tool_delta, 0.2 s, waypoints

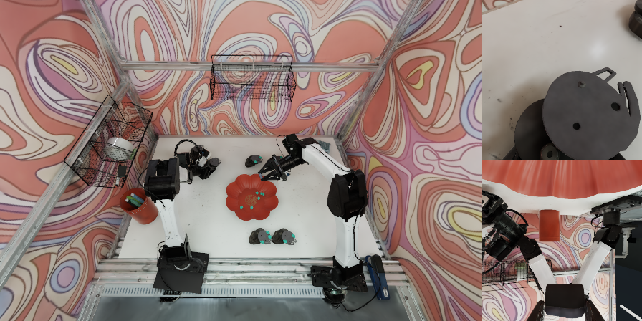R 91 704 464, -87 41 -26, 29 0 -96, 30. L -169 872 635, 58 53 62, 74 -3 -67, 56. Camera 895, 0 79 61, 100 0 0

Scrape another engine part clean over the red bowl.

R500500500500500500470 L491499501501501498460
